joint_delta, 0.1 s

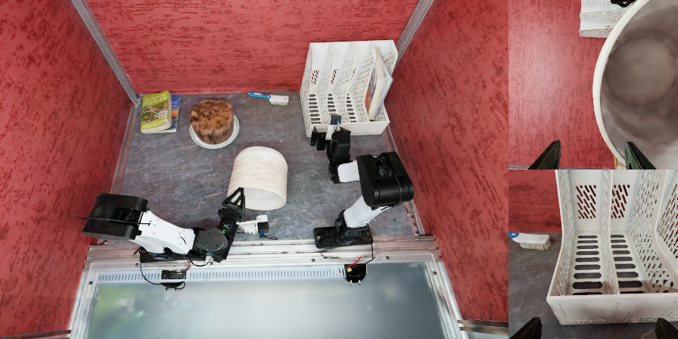R joints 4 89 21 51 7 2, 393 -306 114, 95 -9 -30, -8 -100 3, 89. L joints -102 76 14 64 -79 89, 111 42 200, 91 -41 0, -2 -5 -100, 49. Camera -198 18 957, 46 -3 -89, -8 -100 -1

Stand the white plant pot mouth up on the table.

L496520518519520525499
